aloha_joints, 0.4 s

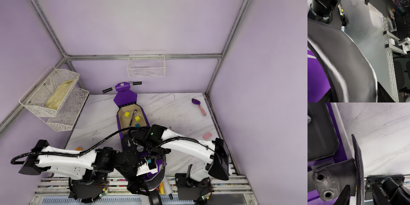R joints 68 82 74 -88 16 60, 116 -124 171, 21 -20 -96, 13 -97 23, 33. L joints -87 72 52 -22 27 -25, -62 -53 191, -42 -69 -59, -81 -1 59, 49. Camera -142 -89 869, 65 2 -76, 2 -100 -1
[-1.513, 1.260, 0.900, -0.388, 0.469, -0.429, 0.54, 1.180, 1.437, 1.299, -1.530, 0.280, 1.055, 0.37]

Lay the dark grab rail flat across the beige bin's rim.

[-1.513, 1.260, 0.900, -0.388, 0.469, -0.429, 0.35, 1.178, 1.443, 1.294, -1.540, 0.276, 1.049, 0.37]
